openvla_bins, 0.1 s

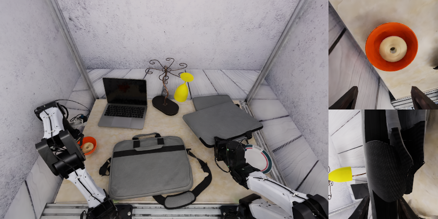R 277 173 857, -15 -37 92, 7 92 39, 38. L -469 164 836, -2 67 74, 90 33 -28, 75. Camera 876, 1 -66 -75

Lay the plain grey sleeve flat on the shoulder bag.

129 125 121 130 127 127 0 128 128 128 128 128 128 213
